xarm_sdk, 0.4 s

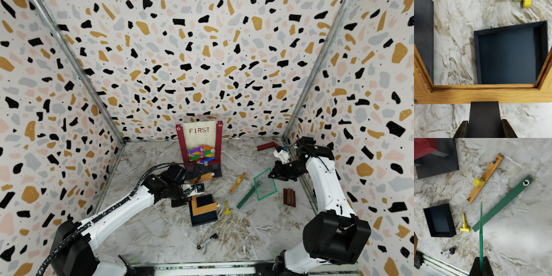R 323 -305 214, 23 46 -86, -3 -88 -48, 2. L 275 72 144, 23 -34 -91, -97 -14 -20, 30. Camera -43 -27 865, 68 0 -73, -2 -100 -2
right.set_servo_cartesian([323.2, -304.5, 214.2, -150.8, -10.9, -8.1])
right.set_gripper_position(20)
left.set_servo_cartesian([274.5, 72.3, 143.7, -167.9, -21.3, -86.4])
left.set_gripper_position(270)

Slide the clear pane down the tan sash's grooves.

right.set_servo_cartesian([308.0, -192.0, 270.2, -123.6, -17.1, -0.2])
right.set_gripper_position(0)
left.set_servo_cartesian([274.7, 72.1, 143.8, -167.8, -21.3, -86.6])
left.set_gripper_position(161)
